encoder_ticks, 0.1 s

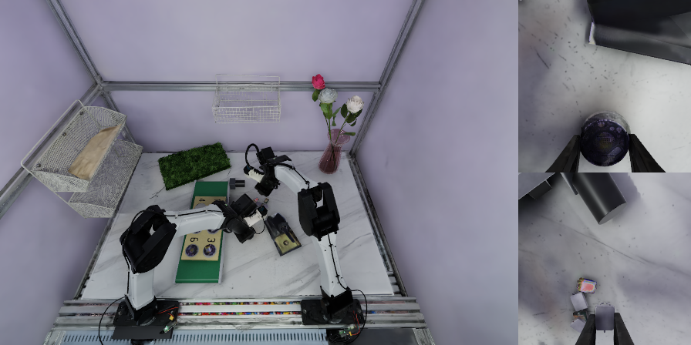R joints 23 130 109 -53 -8 -32, 456 -82 59, 19 25 -95, 82 -57 1, 15. L joints -48 113 73 -31 3 9, 279 -19 24, 17 -27 -95, -85 -53 0, 43. Camera -126 -59 897, 63 -1 -77, -1 -100 0
2310,3523,3283,1450,1952,1687,15,1504,3331,2878,1690,2079,2153,43

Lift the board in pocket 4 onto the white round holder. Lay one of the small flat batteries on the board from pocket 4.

2310,3523,3283,1450,1952,1687,10,1504,3328,2877,1692,2080,2153,37
